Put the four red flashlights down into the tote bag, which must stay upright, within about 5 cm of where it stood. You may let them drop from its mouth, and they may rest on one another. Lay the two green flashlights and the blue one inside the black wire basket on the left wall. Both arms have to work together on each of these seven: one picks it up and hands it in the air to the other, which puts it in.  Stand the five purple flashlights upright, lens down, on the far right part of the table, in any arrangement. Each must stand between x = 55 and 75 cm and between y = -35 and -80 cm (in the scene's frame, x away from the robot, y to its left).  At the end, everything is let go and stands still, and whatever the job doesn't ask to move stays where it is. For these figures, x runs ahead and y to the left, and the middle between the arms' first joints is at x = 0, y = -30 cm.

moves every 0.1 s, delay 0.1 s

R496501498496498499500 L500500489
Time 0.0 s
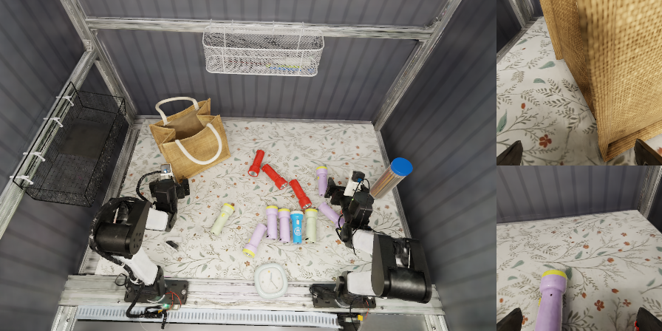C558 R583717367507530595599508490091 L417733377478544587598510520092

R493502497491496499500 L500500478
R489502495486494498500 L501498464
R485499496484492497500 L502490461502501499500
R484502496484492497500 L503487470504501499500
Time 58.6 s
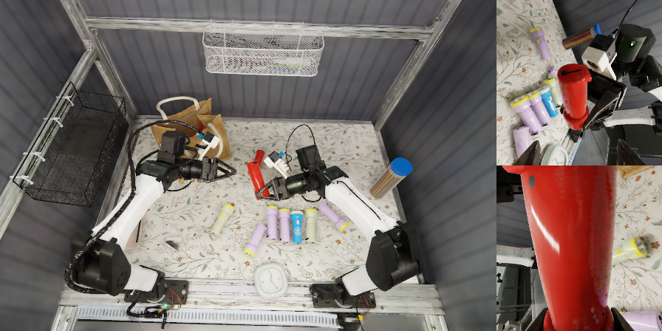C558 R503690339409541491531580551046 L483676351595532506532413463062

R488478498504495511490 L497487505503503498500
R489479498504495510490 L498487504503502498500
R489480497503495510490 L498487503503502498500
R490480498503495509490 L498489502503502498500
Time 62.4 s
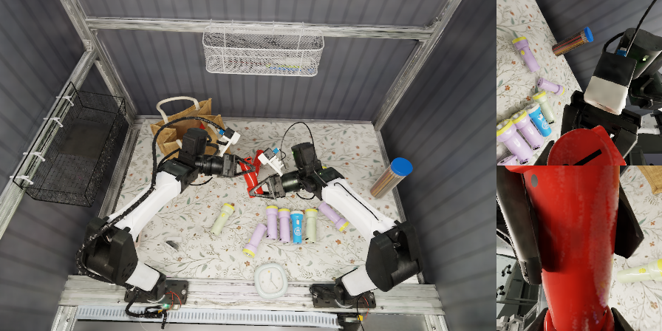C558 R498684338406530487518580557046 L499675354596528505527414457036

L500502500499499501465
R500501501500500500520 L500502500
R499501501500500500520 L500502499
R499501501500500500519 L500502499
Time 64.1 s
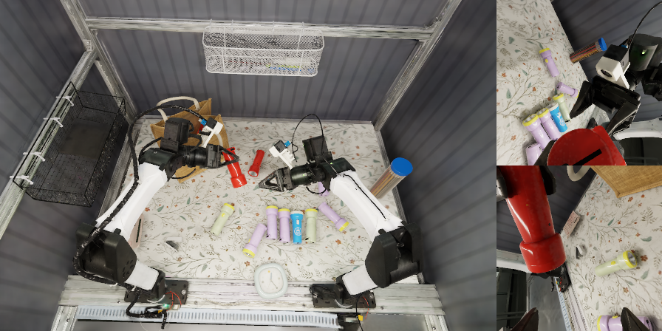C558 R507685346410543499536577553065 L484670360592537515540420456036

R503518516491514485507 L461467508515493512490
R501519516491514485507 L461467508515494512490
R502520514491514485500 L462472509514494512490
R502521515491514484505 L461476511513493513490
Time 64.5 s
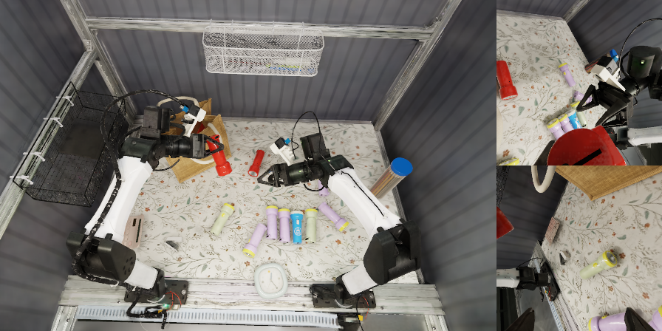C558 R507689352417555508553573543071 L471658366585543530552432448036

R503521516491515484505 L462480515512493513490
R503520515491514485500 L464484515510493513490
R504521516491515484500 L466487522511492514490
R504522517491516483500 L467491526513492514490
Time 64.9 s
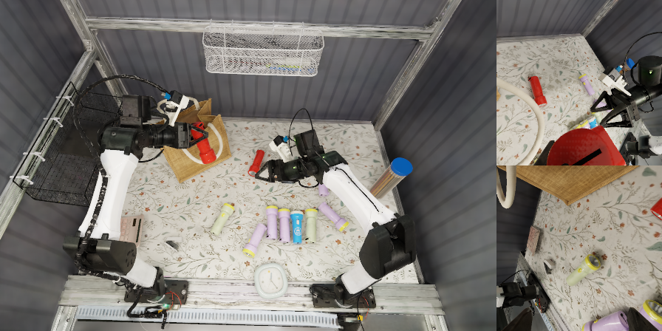C558 R508692356425565514565568533075 L461653371578547541562443446036

R504521514492515485500 L472493525512493513490
R505521513492515484500 L474498531512492513490
R506522513491515484500 L476498537514492513490
R505519513492514485500 L478497537514492513490
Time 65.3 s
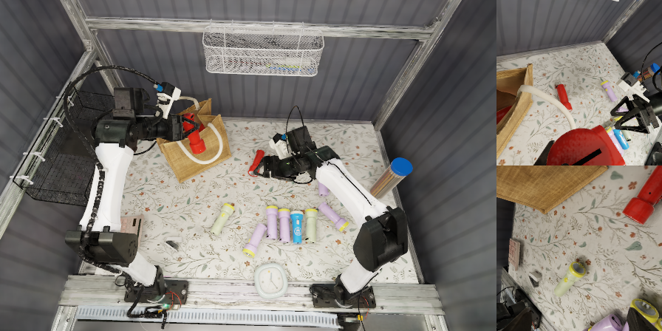C558 R508696362437575520577560521075 L454653379569552550572455447036

R506521513492515484500 L476495542516491513490
R507522511492516483500 L474492545518491514490
R507521511492515484500 L475490544519491513490
R507522511492515484500 L474490546520491513490
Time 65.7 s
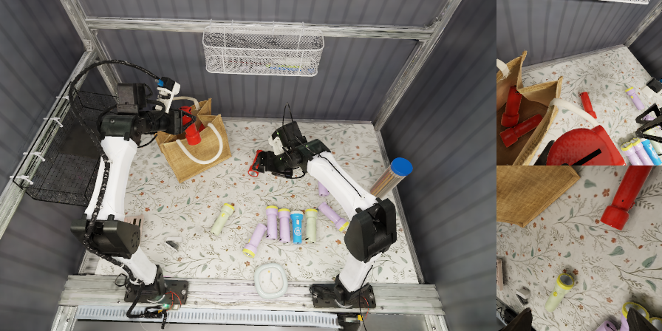C558 R508700367449583524586550509075 L449656390559554560580468449036

R508523512492516483500 L474490547520490514490
R508521510492515484500 L475489545519491513490
R506526513492516483500 L475489546519490514490
R506530515491518481500 L474487546520490514490
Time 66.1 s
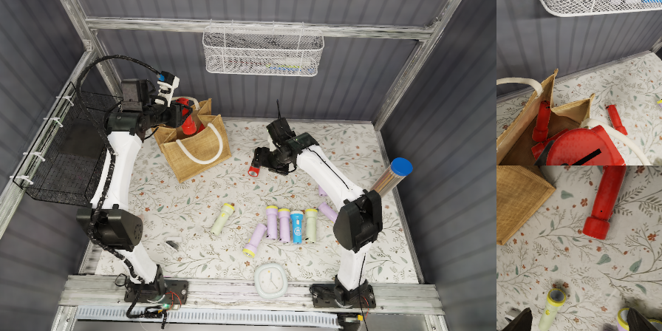C558 R508703373463589525592539496075 L445659402549553570586483453036

R501536519491517481500 L479482535517493511490
R500539516491515483500 L485479523514495507490
R502537511492512485500 L490476513512497505490
R505529505493510488500 L492476508510498504490
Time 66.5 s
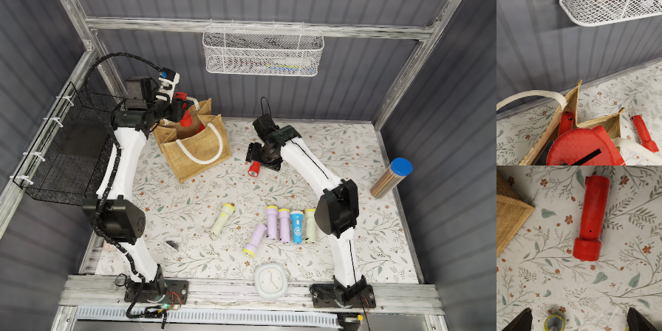C558 R505713382479595524595526481075 L441661411540550577590494457036

R504522503494508490500 L493478506509499503490
R503519502495507491500 L494479505508499502490
R502519501495506492500 L494484504507499502490
R503521499495505492500 L496491503504499501490
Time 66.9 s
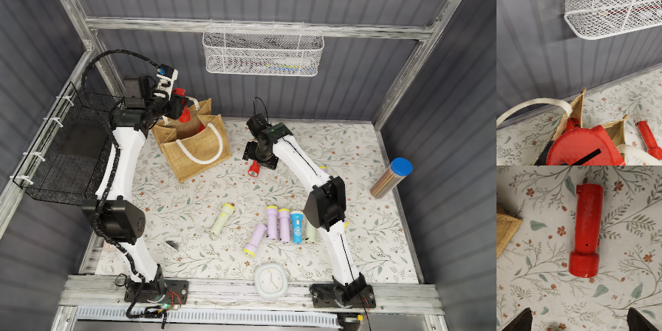C558 R504716386484596524595522476075 L440658412539547579590497457036

R504520497495505492500 L498495501
R504519497495504493500 L500496500
R504518497495504493500 L500497499
R503518497495504493500
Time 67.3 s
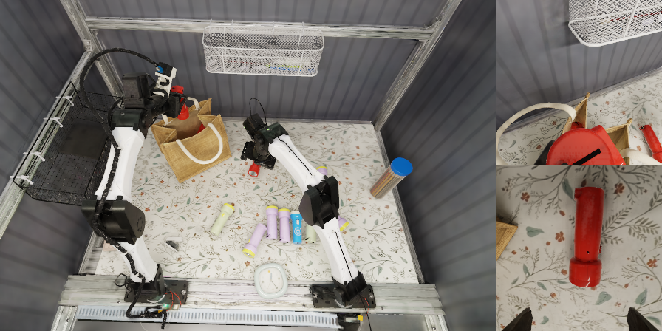C558 R503718387487596523595519474075 L439656413538545581591499458036

R504517496495503493500
R506516494495503494500
R507514491495503494500
R507512492496502494500
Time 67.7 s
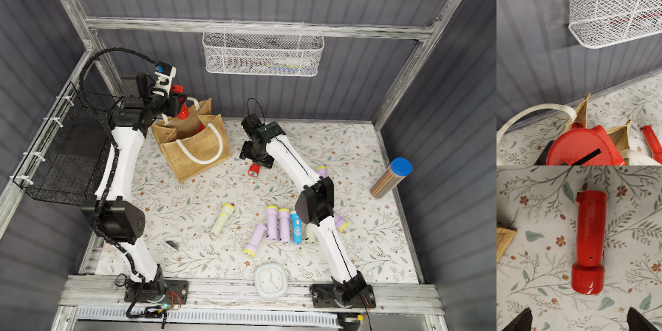C558 R502720389488597523594518473075 L439656413538544581591499458036

R507512492496502494500
R507512492496502495500
R505511493496502496500
R504510495497501497500
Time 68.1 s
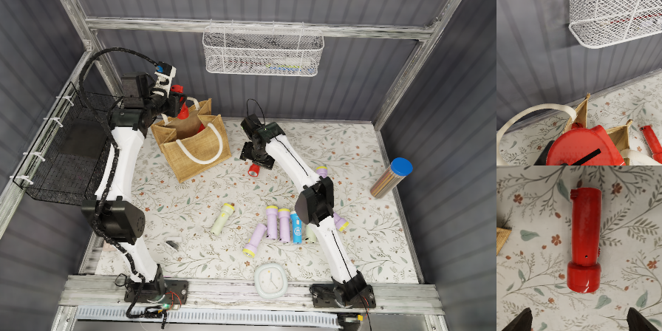C558 R503721388491597522594515471075 L439656413538544581591499458036

R503508497498501497500
R502505498
R500502499
hold
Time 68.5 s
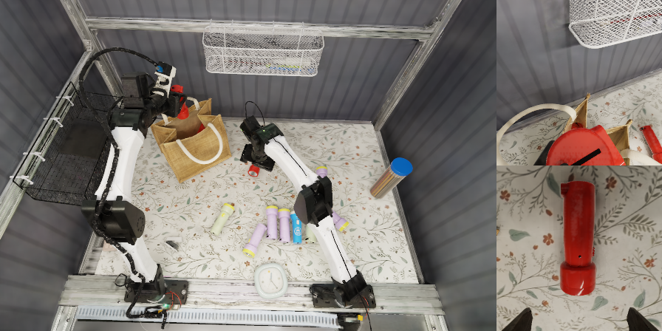C558 R503723387493598520595513470075 L439656413538544581591499458036

hold
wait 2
R498508502 L500511499
R497516503 L501522500
R496529503 L501535500
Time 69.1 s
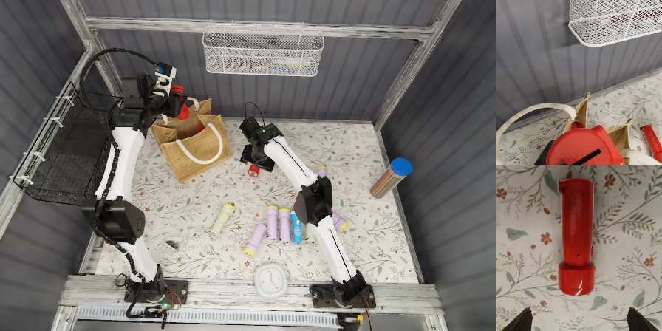C558 R504725386494598519595511470075 L439658413538545581591499458036

R493532506501501502500 L501537501
R491522509503501503500 L501521502505500500490
R490518510504501504500 L501513503508500500490
R490520510504500503500 L501508504509500500490
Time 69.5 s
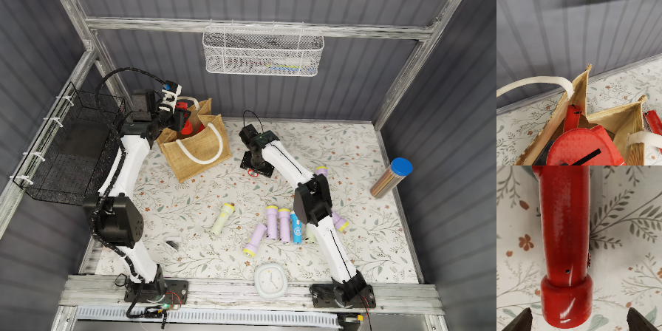C558 R503734386496598517595510469075 L439674412538551577591496458036

R492520507502500503500 L501507503508500500490
R493517506502500502500 L501507503507500500490
R495511505502500502476 L501499503507500500490
R496506503502500502476 L501493502506500500490
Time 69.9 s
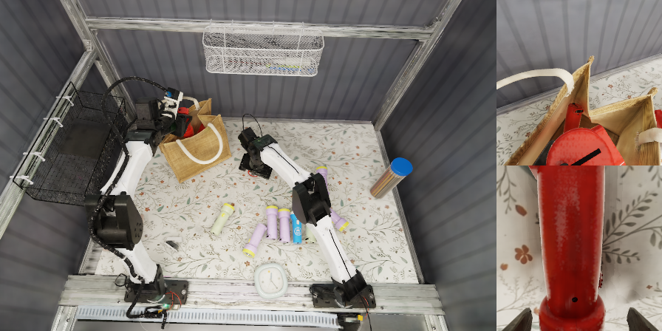C558 R502740388495598518594511469065 L439681412538549579591497458036

R496503503501500502487 L501489502506500500490
R497501502 L501489501505500500490
R497499503 L501490500504500500490
R497499503 L501491500503500500490
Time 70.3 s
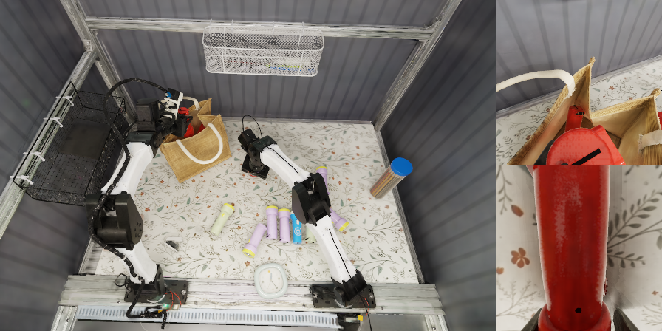C558 R502741388495598518594511469052 L439680413538547580591498458036

R497499502501500502460 L501493499503500500516
R497499502501500501460 L501496500502500500516
R498500501500500501460 L501500500501500500515
R499499500500500501460 L501504500
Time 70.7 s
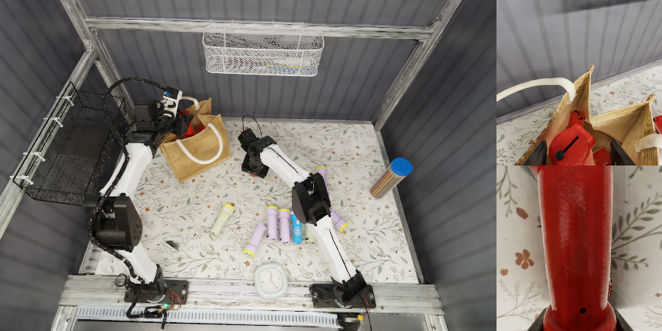C558 R501741388494598519594512469045 L439677413538543582591500458050

R499499500500500501460 L501507499
L500508499497500500500
R500491499 L497500491
R502483498 L494493482497500500500
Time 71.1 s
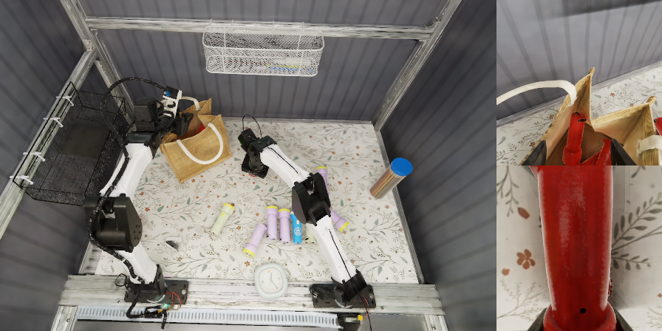C558 R501741388493598519594513469045 L439677413538543582591500458051

R504468495501499501490 L496485471495502498500
R505454493 L497478465494503497500
R505451493503498502490 L499483470494504496500
R504440488506495506490 L510491470490507493500
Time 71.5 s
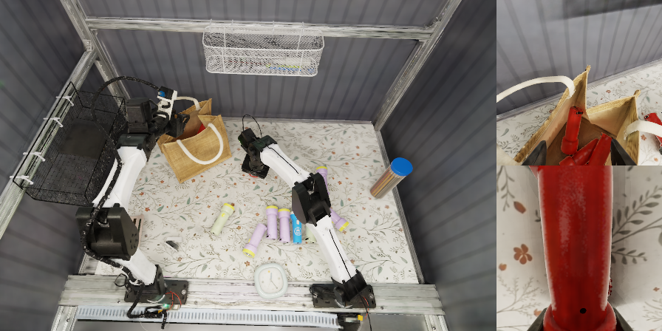C558 R502740387494598517594511469045 L437671406539544581591498458051

R503433482509492509490 L519496470487509491500
R503441483509492509490 L520497474487508491500
R498444483512490512490 L525491472486509489500
R495451480513487514490 L529488469485511487500
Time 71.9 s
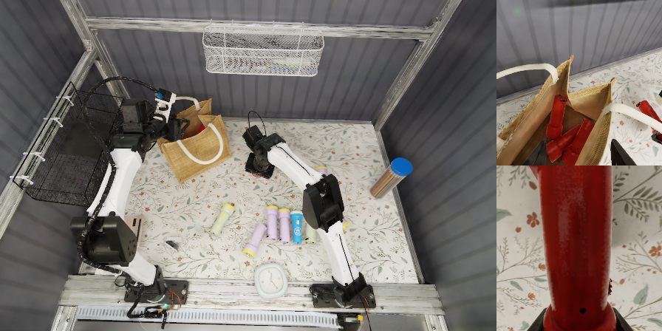C558 R504727380488597519595517473045 L440670398546549574588489454051

R496461480511488512490 L528490472487510488500
R493455481513486515490 L532492468485511487508
R491450482516485517490 L535493465483512486508
R493456483514486515490 L531491470486511488500
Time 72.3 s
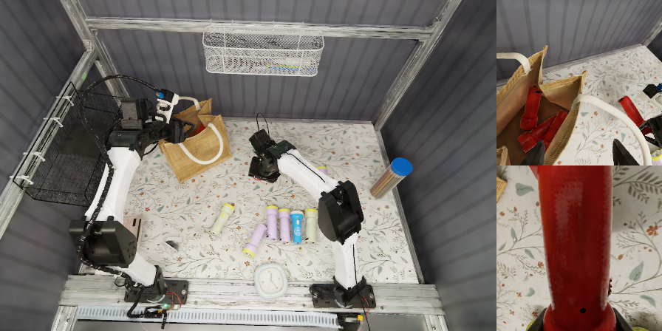C558 R505720372477595523595527484045 L446667391556552564582474449056

R492452481515485516490 L532489468485511487500
R491450480516484518490 L533491466483512486500
R493459481514486515490 L529491470485510488500
R492456479514485516490 L532491467484511487500
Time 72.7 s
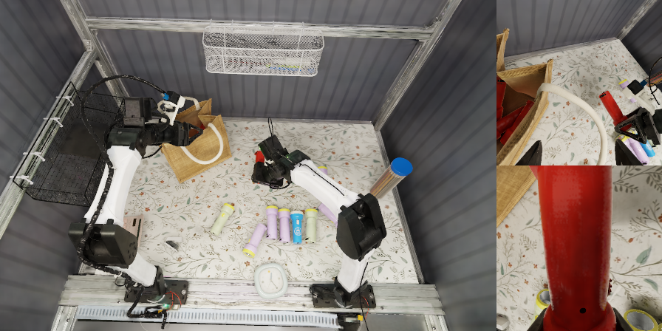C558 R505712363463589527592539497045 L454665383567553552574459446058

R489455479516484518490 L534492465482512485500
R491462482514486515490 L528493470485510487500
R490461481515485517490 L530490468484511487500
R487459481516484519490 L532489465483512486500
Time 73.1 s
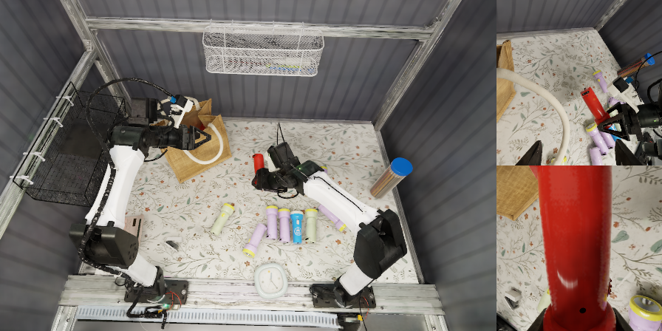C558 R504705356450582529586549511045 L462663375576552539564445447058

R490465484514486516490 L528488470485510488500
R489461482515485517490 L530491468484511486500
R488457481517484519490 L531492465482511485500
R491464484515486516490 L525493471485510488500
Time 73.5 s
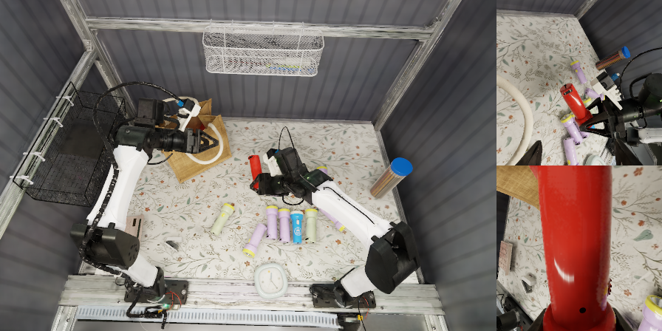C558 R502700350437572529578558525045 L469661368584548525554432450058

R491463483515486516490 L524504471485510488500
R490463485515487516490 L520512474486508489500
R492465483514487516490 L520517475487508490500
R493467487513489514490 L517509482491507492500
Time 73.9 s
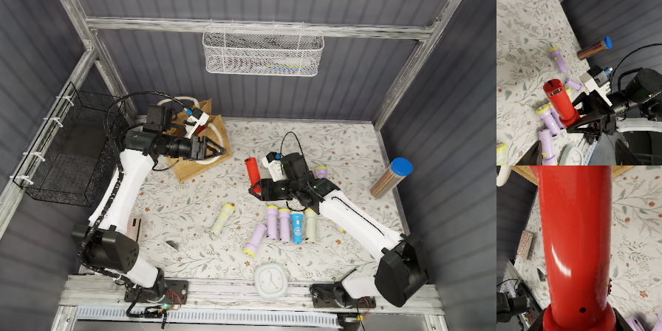C558 R500696344426562526567564538045 L476666359590543511543420458058

R493468491513491512490 L514504488495506492500
R494471493512492511490 L511504490497505493500
R496474493511493510490 L509507490496505494500
R497475493510493509490 L509505491497504495500
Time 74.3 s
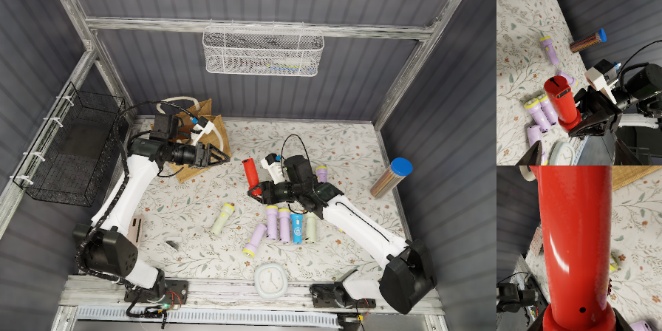C558 R499693342421557524561566544045 L478669357592539508539417460058

R497475494510494509490 L508503492497504495500
R497475494510494509490 L508503491497504495500
R498476494510495508490 L508503491497504496500
R498476494510495508490 L508504491497504496500
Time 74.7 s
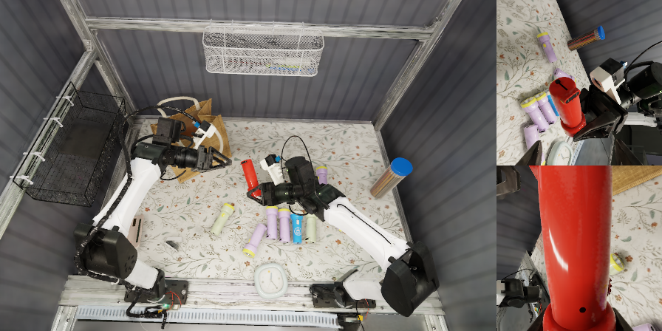C558 R498692340419554523557567547045 L480671356593537506537415461058

R498477495510495508490 L507502492497504496500
R499478496509496507490 L505500493498504496500
R499479497509496506490 L504497494498503497500
R499479498509497506490 L504497494498503497500
